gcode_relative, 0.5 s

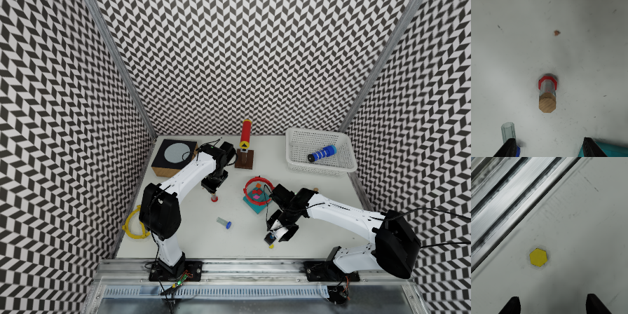R 120 -90 74, -23 31 -92, 71 70 6, 54. L 306 165 138, 11 14 -98, 83 -55 1, 56. Camera -118 68 881, 62 0 -79, 0 -100 0

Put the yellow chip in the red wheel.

T1 G91 G1 X-0.5 Y0.1 Z0.4 A-0.1 B0.4 C0.0 S55.3
T2 G91 G1 X-0.1 Y0.4 Z-0.2 A0.1 B0.0 C-0.2 S56.4
